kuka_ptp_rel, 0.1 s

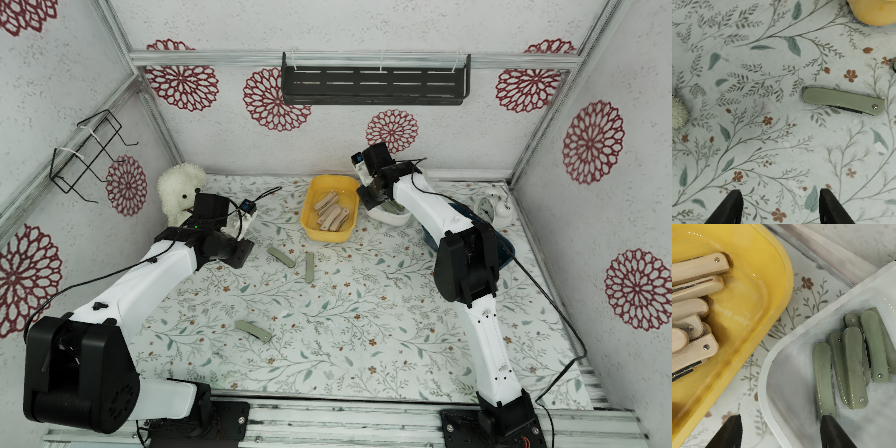R joints 24 140 131 -51 7 -11, 561 -73 116, 57 10 -81, 48 -84 23, 48. L joints -6 81 58 -34 -3 21, 356 268 136, 56 -5 -83, -40 -89 -22, 45. Camera -102 6 792, 63 3 -77, 3 -100 -1

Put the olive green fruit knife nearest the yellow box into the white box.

R: PTP_REL {A1 1.59, A2 -0.49, A3 -0.37, A4 -0.86, A5 0.81, A6 2.72}
R: GRIP(47.9)
L: PTP_REL {A1 0.16, A2 -0.01, A3 -0.01, A4 0.01, A5 0.10, A6 0.00}
L: GRIP(46.0)
